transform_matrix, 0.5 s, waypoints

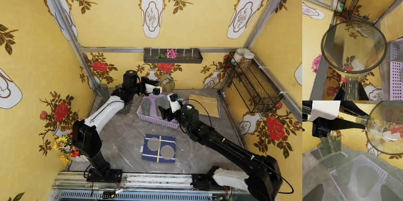R 327 -37 301, 79 57 -22, 59 -81 1, 80. L 443 19 353, 56 -79 -24, -42 -1 -91, 13. Camera -120 16 883, 63 4 -78, 6 -100 -1
right matrix: 0.174 0.591 0.788 0.327 0.138 -0.807 0.575 -0.037 0.975 0.008 -0.222 0.301; gripper: 0.080
left matrix: -0.718 -0.416 0.558 0.443 -0.609 -0.014 -0.793 0.019 0.338 -0.909 -0.243 0.353; gripper: 0.013

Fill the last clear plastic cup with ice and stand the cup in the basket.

right matrix: 0.169 0.576 0.800 0.326 0.118 -0.818 0.563 -0.039 0.978 -0.001 -0.207 0.306; gripper: 0.079
left matrix: -0.752 -0.243 0.613 0.433 -0.609 -0.101 -0.787 0.028 0.253 -0.965 -0.072 0.420; gripper: 0.000
